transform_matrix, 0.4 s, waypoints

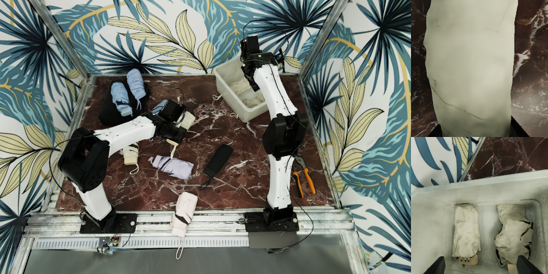R 543 -273 202, 53 -32 -79, -81 -48 -34, 70. L 353 62 58, 35 -19 -92, -45 -89 1, 52. Camera -98 -43 881, 47 -2 -88, -1 -100 1
right matrix: 0.268 -0.808 0.525 0.543 -0.814 -0.481 -0.324 -0.273 0.515 -0.341 -0.787 0.202; gripper: 0.070
left matrix: 0.823 -0.450 0.347 0.353 -0.410 -0.893 -0.187 0.062 0.394 0.012 -0.919 0.058; gripper: 0.052

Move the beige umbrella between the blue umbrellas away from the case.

right matrix: 0.272 -0.807 0.525 0.543 -0.813 -0.484 -0.323 -0.273 0.515 -0.339 -0.787 0.203; gripper: 0.069
left matrix: 0.870 -0.279 0.406 0.363 -0.254 -0.960 -0.116 0.056 0.423 -0.003 -0.906 0.019; gripper: 0.012
